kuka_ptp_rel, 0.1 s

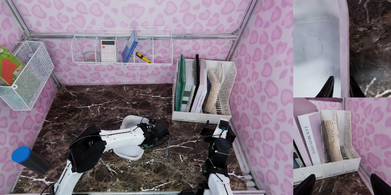R joints -16 45 5 34 6 0, 285 -400 178, 92 -37 -11, -36 -93 3, 92. L joints -61 127 93 -49 -24 -41, 280 -48 29, 40 10 -91, -25 -94 -21, 27. Camera -119 -63 885, 64 0 -77, -1 -100 -1

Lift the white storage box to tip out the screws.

L: PTP_REL {A1 -0.03, A2 0.11, A3 0.24, A4 -0.15, A5 -0.10, A6 0.06}
L: GRIP(28.0)
